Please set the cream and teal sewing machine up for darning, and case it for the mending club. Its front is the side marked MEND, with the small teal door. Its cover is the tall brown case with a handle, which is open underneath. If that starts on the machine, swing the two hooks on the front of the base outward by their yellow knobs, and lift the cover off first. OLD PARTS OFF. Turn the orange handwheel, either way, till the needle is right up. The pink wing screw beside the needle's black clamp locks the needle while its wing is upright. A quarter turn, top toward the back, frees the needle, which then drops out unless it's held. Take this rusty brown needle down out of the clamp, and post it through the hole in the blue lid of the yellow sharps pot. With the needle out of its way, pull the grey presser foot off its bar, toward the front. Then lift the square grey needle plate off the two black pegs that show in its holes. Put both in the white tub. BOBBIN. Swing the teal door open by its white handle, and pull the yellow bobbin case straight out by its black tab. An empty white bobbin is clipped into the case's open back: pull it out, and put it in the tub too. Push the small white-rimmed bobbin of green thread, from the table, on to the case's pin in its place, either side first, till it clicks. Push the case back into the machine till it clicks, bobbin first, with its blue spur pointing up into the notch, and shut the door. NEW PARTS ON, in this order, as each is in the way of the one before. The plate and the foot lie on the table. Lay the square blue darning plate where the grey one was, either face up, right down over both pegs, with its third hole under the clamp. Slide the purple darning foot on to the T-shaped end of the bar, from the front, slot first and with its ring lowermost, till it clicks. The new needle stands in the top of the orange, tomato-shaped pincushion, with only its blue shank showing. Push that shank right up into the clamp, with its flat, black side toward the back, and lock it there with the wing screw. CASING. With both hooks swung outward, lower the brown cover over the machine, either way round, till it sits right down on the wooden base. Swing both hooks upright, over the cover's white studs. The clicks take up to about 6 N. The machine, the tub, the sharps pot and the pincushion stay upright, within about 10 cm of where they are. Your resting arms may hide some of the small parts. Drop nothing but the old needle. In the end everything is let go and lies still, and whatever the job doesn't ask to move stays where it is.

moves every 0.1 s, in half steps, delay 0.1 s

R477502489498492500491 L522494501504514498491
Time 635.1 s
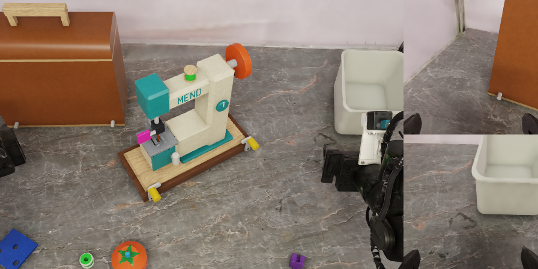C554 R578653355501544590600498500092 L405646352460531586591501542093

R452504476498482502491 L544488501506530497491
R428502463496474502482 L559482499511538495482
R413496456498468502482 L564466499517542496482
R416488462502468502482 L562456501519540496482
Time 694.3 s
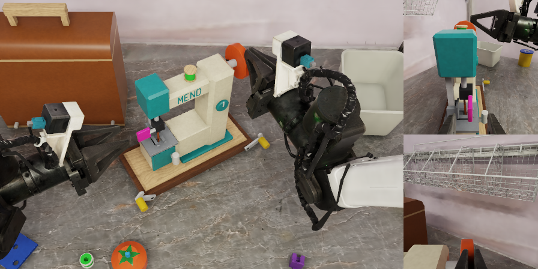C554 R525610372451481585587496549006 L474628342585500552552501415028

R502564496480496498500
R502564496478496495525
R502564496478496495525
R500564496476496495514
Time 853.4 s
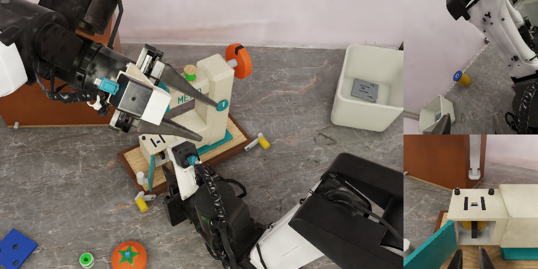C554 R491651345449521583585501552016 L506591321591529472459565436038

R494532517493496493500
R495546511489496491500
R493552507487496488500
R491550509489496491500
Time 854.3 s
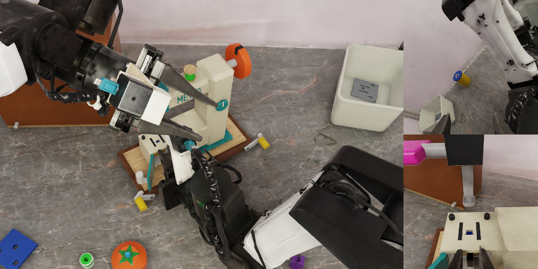C554 R489649349450519584586501551016 L506591321591529472459565436038

R488542519491496493500
R500500500500500500500
R500500500
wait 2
R505504493500500498500
R508506487
R512508483500502498500
R514508486
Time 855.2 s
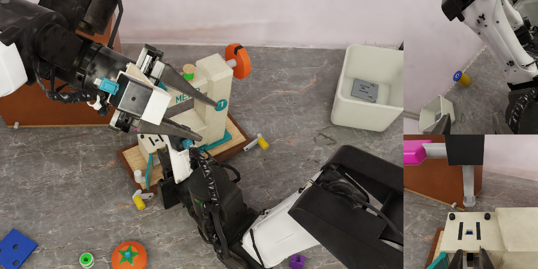C554 R490649349450520584586501551016 L506591321591529472459565436038

R512512483498502498500
R508512483
R504516480496500498500
R503518478
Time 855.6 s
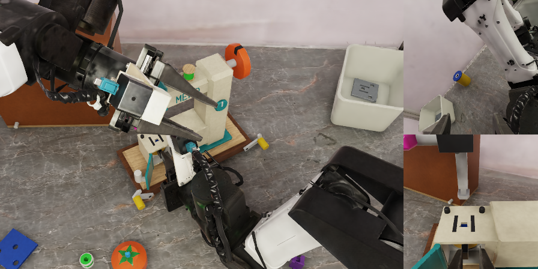C554 R491650349451521585587500550016 L506591321591529472459565436038

R502516482
R504516484
R504514486
R504514486
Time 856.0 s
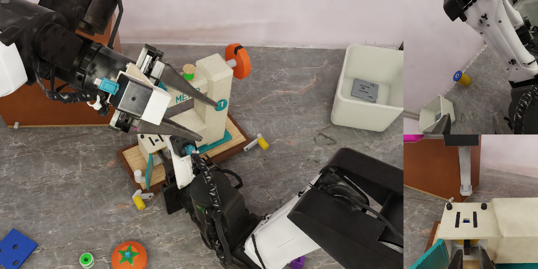C554 R491651348451521585587500550016 L506591321591529472459565436038

R504514486
R503512488
R501508494
R500504498
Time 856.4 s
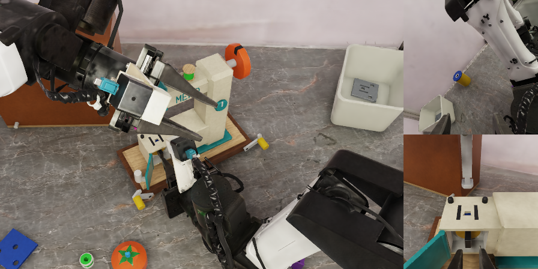C554 R492652346451522585587500550016 L506591321591529472459565436038

hold
R500506500
R500506500
R500506500
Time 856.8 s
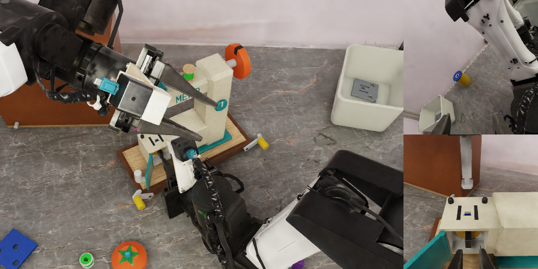C554 R491652346451522584587500550016 L506591321591529472459565436038

R500506498
R500506498
R500506500
R500506500
R500504500
R500514500496500496500
R500522502495498493500
R500528502493498491500
R500532502491498491500
R500526502493498491500
R495518507495498493500
R492512515
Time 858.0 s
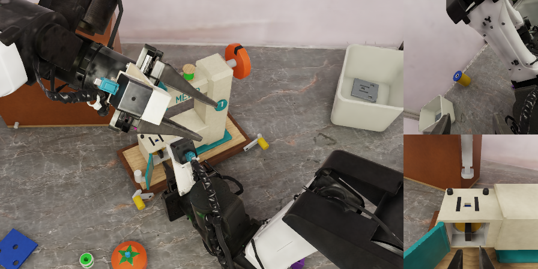C554 R492655346452524584587499550016 L506591321591529472459565436038

R490508519
R490506517
R493506511
R495508507
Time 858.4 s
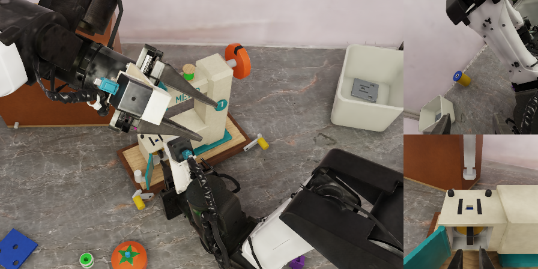C554 R491655347452524584587499550016 L506591321591529472459565436038

R495508507
R495508507
R495508507
R497506508
R501504506
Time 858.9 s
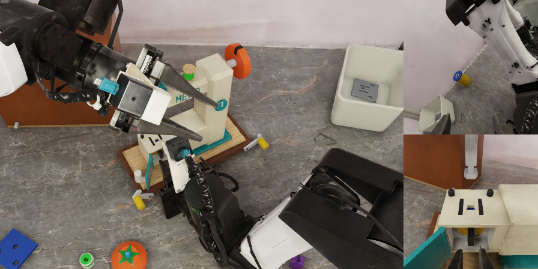C554 R490655347451526583586499551016 L506591321591529472459565436038

R502502502
hold
hold
hold
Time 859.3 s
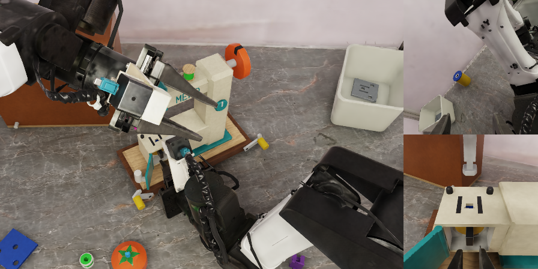C554 R490656348451527583586498551016 L506591321591529472459565436038

hold
R493500505
R489502511498500502500
R486502516
R490502517
R494504513
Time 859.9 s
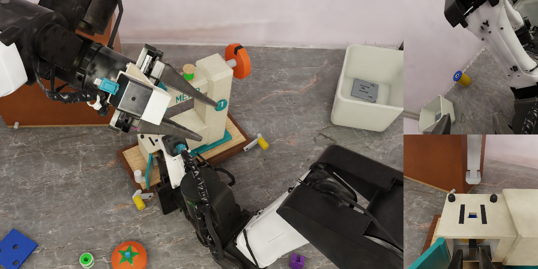C554 R488655350451526583586499551016 L506591321591529472459565436038

R497504512
R495502511
R495500511500502502500
R497500510
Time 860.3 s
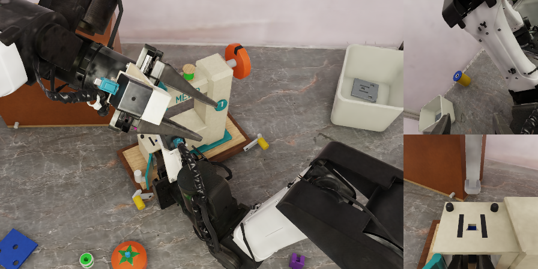C554 R487654352451526583586499551016 L506591321591529472459565436038

R500504504
hold
hold
hold
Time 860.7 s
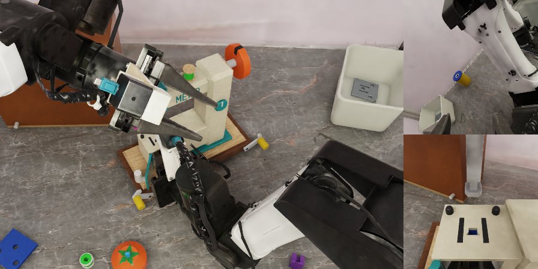C554 R487655352451527583586499551016 L506591321591529472459565436038

R502500502500500502492
R502500502500500502492
R502500502500500502490
R500498500500500502493
R500498500500500502494
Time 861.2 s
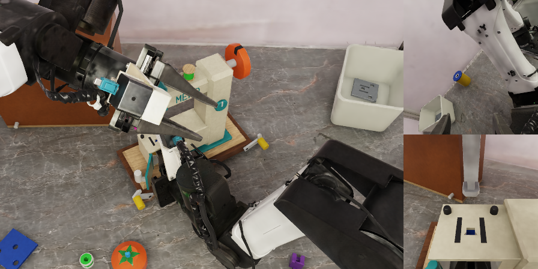C554 R487655353451527583586499551007 L506591321591529472459565436038

R500498500500500502495
hold
R505496495
R509494489
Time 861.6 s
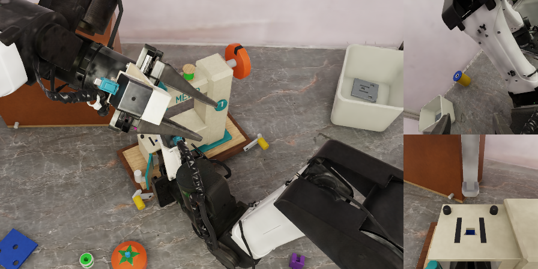C554 R487655352451527583586500551007 L506591321591529472459565436038

R512494481
R515492476
R520492470502502500494
R524492469
R526490465
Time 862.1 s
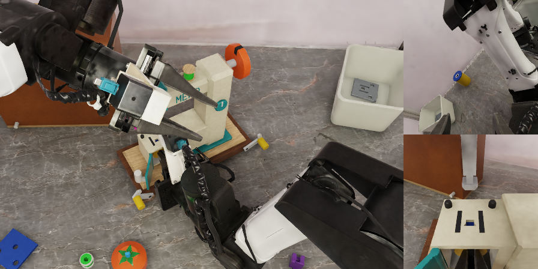C554 R489656349450526583586500551007 L506591321591529472459565436038

R526488465
R522482468
R513482475
R511482479
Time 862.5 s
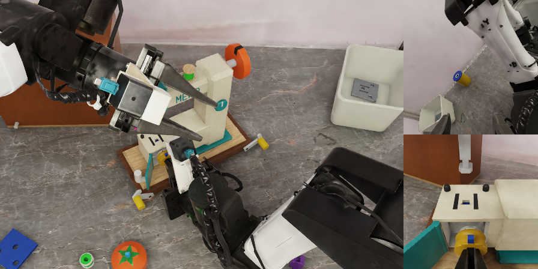C554 R492656346451527583586500551006 L506591321591529472459565436038

R509480479
R511476475502502502494
R511474473
R509474477
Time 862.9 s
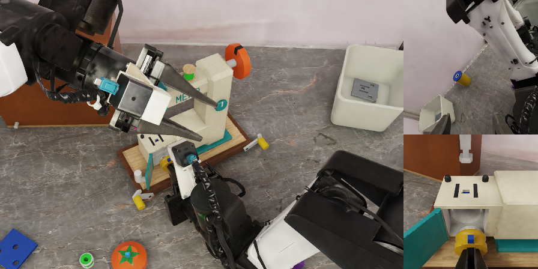C554 R493657344451528583586500551006 L506591321591529472459565436038

R506476483
R503476488
R503474490
R503474490
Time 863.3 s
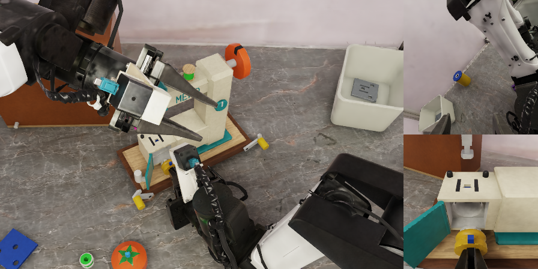C554 R494657343452529583586500551006 L506591321591529472459565436038

R503474490
R501476494
R500484498
R502496500
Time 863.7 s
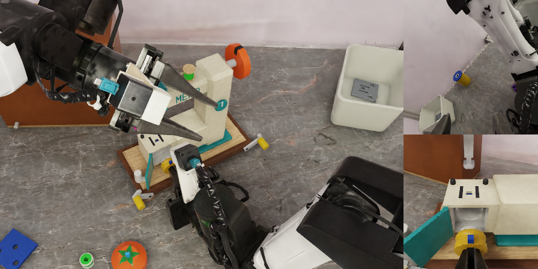C554 R494654342452526584587500550006 L506591321591529472459565436038

hold
hold
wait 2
R514490484496498496494 L502510498507500495500
R528482469495498491494 L504518496513502489500
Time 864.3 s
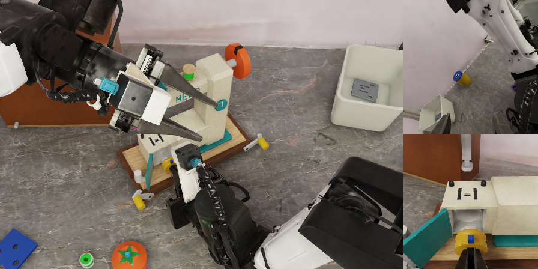C554 R495653341452527584587500550006 L506593322592529472460566436038

R543464459491486493494 L502538484516502488500
R549456457487476494494 L499538474518504486500
R538480470485476492494 L499516476518504486500
R543492475485474492494 L503506478518504486500
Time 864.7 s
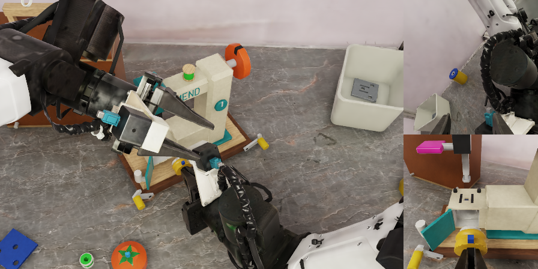C554 R503641336446525580583503555006 L505602319592528473461569439038

R550508472483472488494 L507506479516504488500
R552514468481472488494 L505512474509506489500
R555498464485472492494 L513508475507504493500
R551496458486470496494 L519504478505504493500
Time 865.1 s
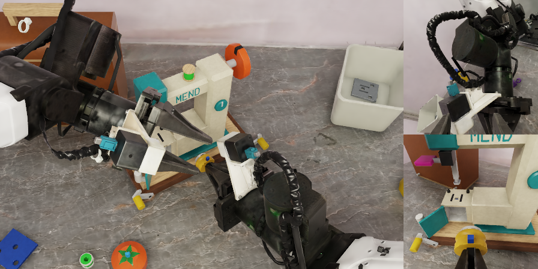C554 R511637334441528576579505561006 L505606318593527473462571441038

R547510457487472494494 L518498480505502495500
R548512451487472494494 L520494482
R545512443488470497494 L522494484502500496500
R536516448489474495494 L520494486
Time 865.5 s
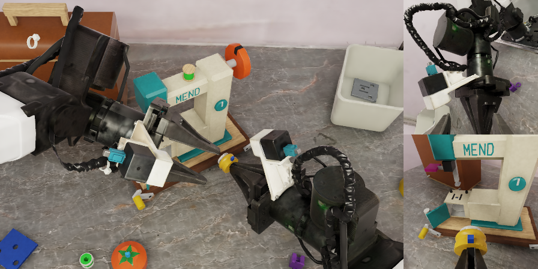C554 R521632329434526571574507567006 L508607315593525471463572441038

R533514445490472497494 L518498484500498502500
R529514445490472497494 L518502484498498504500
R531512445492472499494 L512502487
R524502448496472500494 L507500491
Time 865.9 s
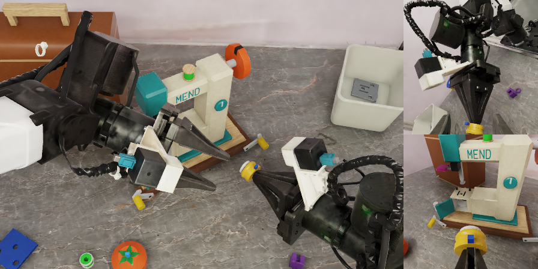C554 R529628323429522567569507572006 L511608313592525469461570440038

R504484462498468500494 L502498496
R489470475500466500494 L502498496
R466462466508458503494
R455450456515456508494
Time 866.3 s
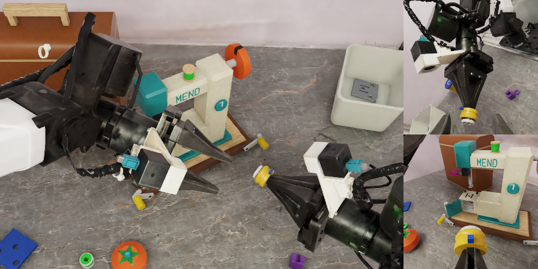C554 R530623319421519559561506579006 L511608313592525470461570439038

R460462459513462506494 L500498496
R466456460515464508494 L500496498
R472454464517466508494
R477454469515468508494
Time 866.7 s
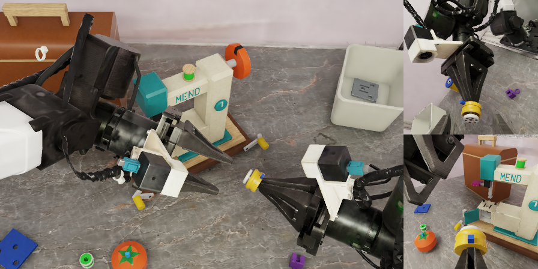C554 R526619314413512548549503587006 L511608312592526471462570440038

R479454475515472508494
R482458482513476506494
R485462488509480505494
R487466490508482503494
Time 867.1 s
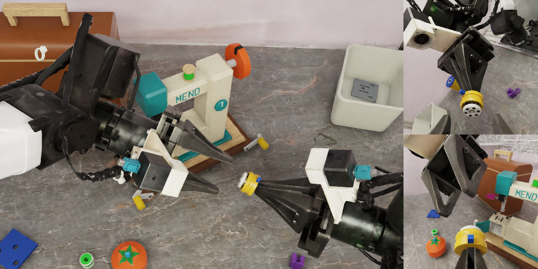C554 R523613311408506540540498592006 L511608313592526471462571440038

R489472493506484503494
R491480489504486502494
R492486485502486502494
R494492485500488502494
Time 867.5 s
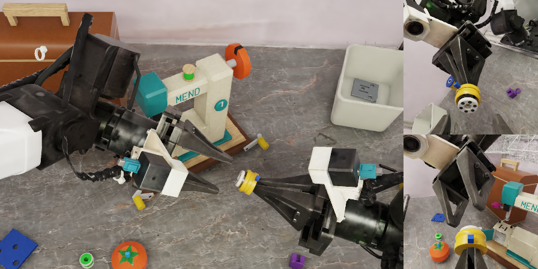C554 R522611310407503536535496593006 L511608313592526471462571440038

R495494489498490500494
R495498491498492500494
R495500493496492500494
R496502496496494500494
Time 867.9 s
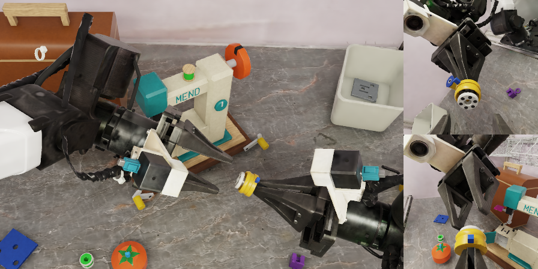C554 R522610309406502534534494594006 L511608313592526471462571440038

R496502496494494499494
R496504496494494499494
R496504498494494497494
R496502500496496498494
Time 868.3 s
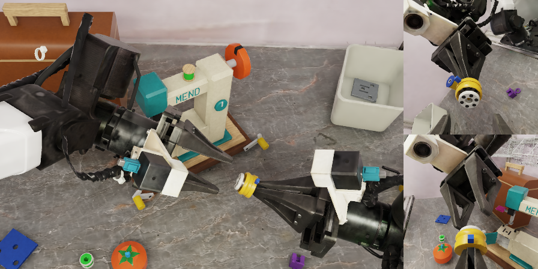C554 R522610308405502532532495595006 L511608313592526471462571440038

hold
hold
hold
hold
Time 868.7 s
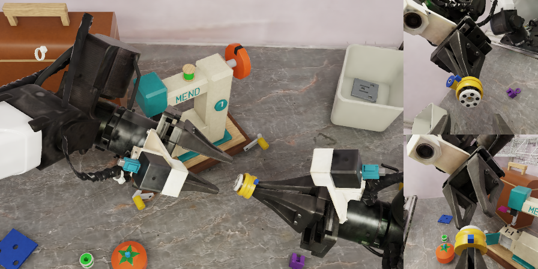C554 R522610308405503531531496595006 L511608313592526471462571440038

hold
hold
hold
hold
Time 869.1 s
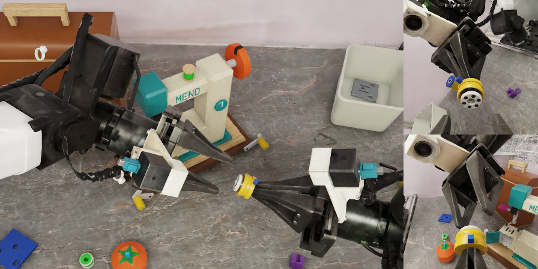C554 R522610308405503531531497595006 L511608313592526471462571440038

hold
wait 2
L506498501504496498500
L510494501509494495500
L514494498509492495500
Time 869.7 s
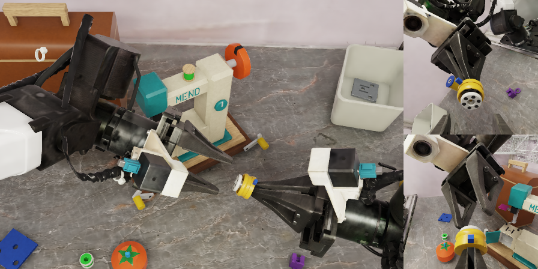C554 R522610308405504531531496595006 L512609312592526471462570440038

L514486498511492495500
L516482500511492495500
L518484502508492497500
L514488504506492499500
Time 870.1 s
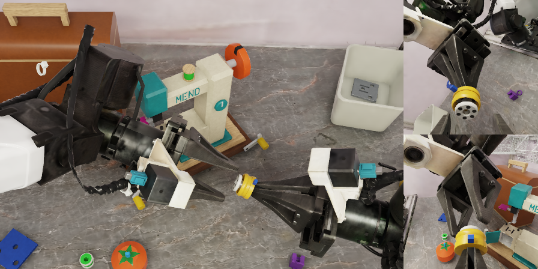C554 R522610308405504531531496595006 L514609310593525473463572442038

L512492501502494498500
L512494501
L512494499500496500500
L510492501
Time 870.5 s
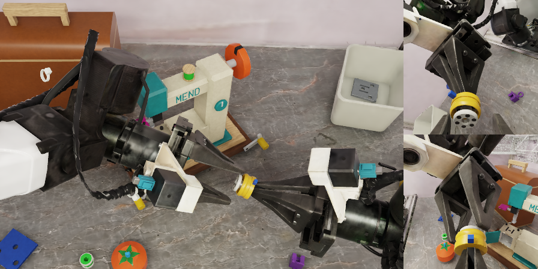C554 R522610308405504531531496595006 L516609309593525473463572441038

L507490505
L505490509
L505490509504494498500
L505490509504496498500
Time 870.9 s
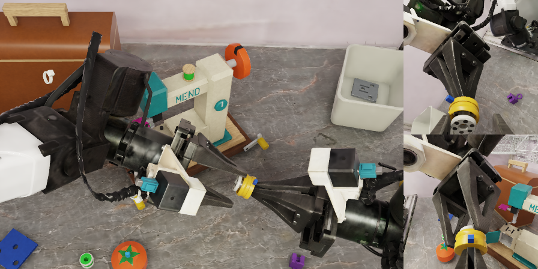C554 R522610308405504531531496595006 L516610309593526473463571440038

L505490509504496498500
L503490506
L504490504
L502490504
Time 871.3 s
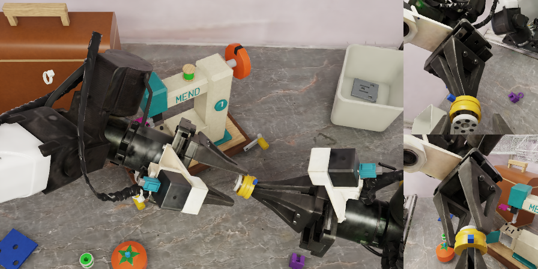C554 R522610308405504531531496595006 L516610310593526475464572440038

L502490502
L500492502
L500492502
L500492502
L500492500
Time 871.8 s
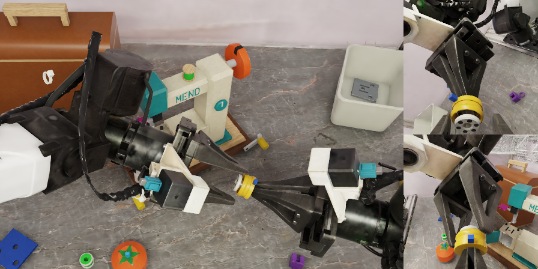C554 R522610308405504531531496595006 L517609310593526475464572441038

L500496500
hold
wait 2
L500498498500500500491
L500498498500500500491
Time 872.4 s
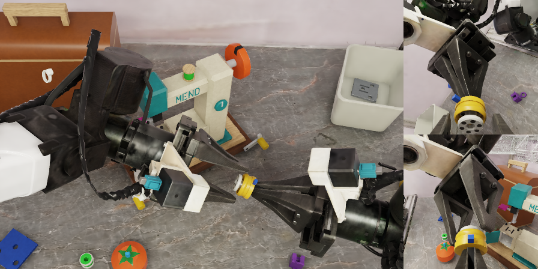C554 R522610308405504531531496595006 L517609310593526475464572441034

L500500500500500500482
L500500500500500500482
L500502500500500500485
L500502498498500500488
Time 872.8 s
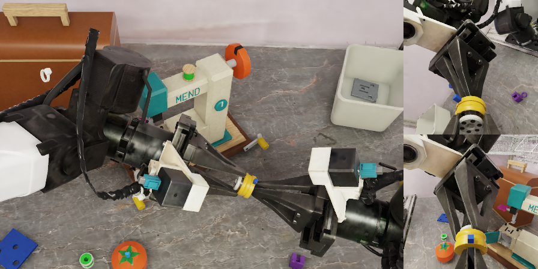C554 R522610309405503532532496595006 L517608310594525475465573441021

L500502498498500500491
L500504498498500500491
hold
hold
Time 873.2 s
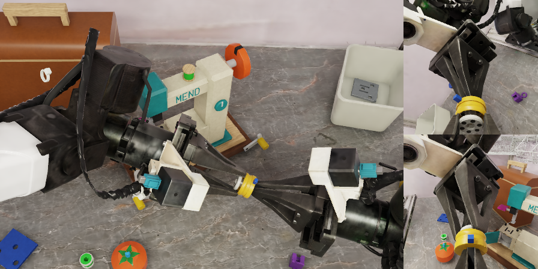C554 R522610309405503532532496595006 L517608310594525476465572441021

hold
hold
hold
hold
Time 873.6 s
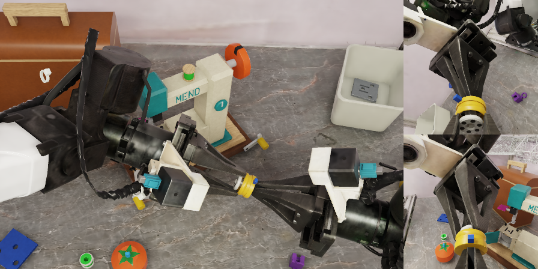C554 R522610309405503532532496595006 L517608310594525476465573441021

hold
hold
hold
hold
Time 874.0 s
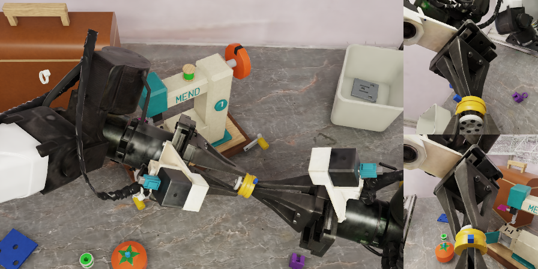C554 R522610309405503532531496595006 L517608310594525476465573441021

L490502499498502502490
L482502498496502504490
L476500499496502504490
L470498498494504503490
L464496500494502503490
R504502504 L457496503491502505490
R504502504 L451494504491502505490
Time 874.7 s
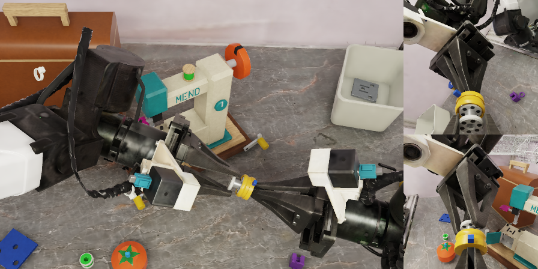C554 R521610308405503530530496595006 L513608310594525475465572440021

R504502504 L447492504491502505490
L440476517496496502490
L436460527498492500490
L433448538500486498490
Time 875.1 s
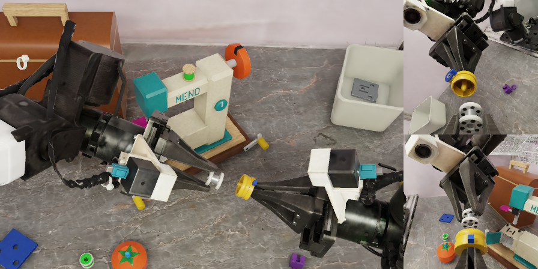C554 R521610308405503530530496595006 L505608314594526477465569437021

L434444545500484498490
L436446545498482500490
R494506513501506494494 L438448547498480500490
R487508527503510488494 L438448547498480500490
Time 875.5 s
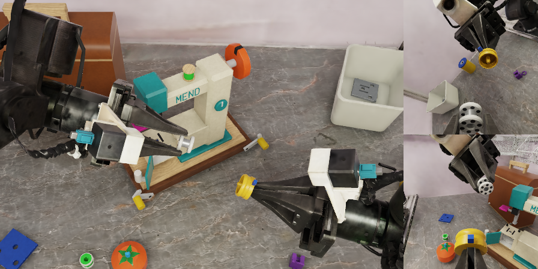C554 R521610308405503531530495595006 L496600323596526489473571435021

R482508536504512482494 L441450543498482500490
R467510540511510473494 L440448545498480500490
R457514543518510466494 L440448545498480498490
R466516530516506470494 L454464533496486500490
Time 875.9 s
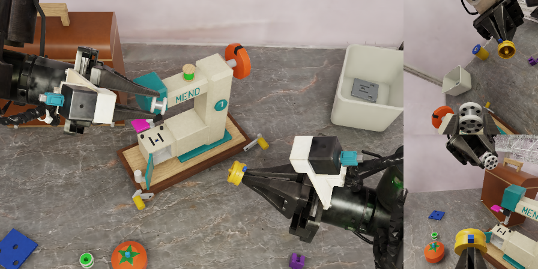C554 R516610315407512536534485593006 L486592333597526504483574435021

R463518528520504466494 L461470528496488500490
R459522527525502461494 L467474524494490499490
R443522524529496455494 L474484519494494499490
R441524521532496451494 L482492512492496499490
